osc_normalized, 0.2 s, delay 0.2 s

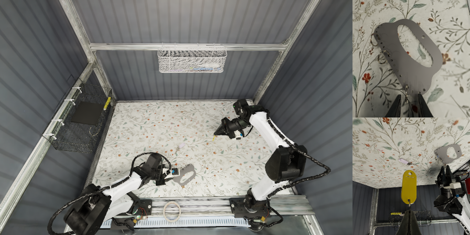R 319 -148 199, 0 69 -72, -100 6 7, 2. L 147 104 22, 11 -66 -74, -99 -4 -12, 23. Camera -104 78 900, 61 -1 -79, -2 -100 0

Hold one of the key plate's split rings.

[0.000, 0.000, 0.000, 0.000, 0.000, 0.000, 1.00, 0.002, 0.001, 0.002, 0.000, 0.000, 0.000, 0.49]
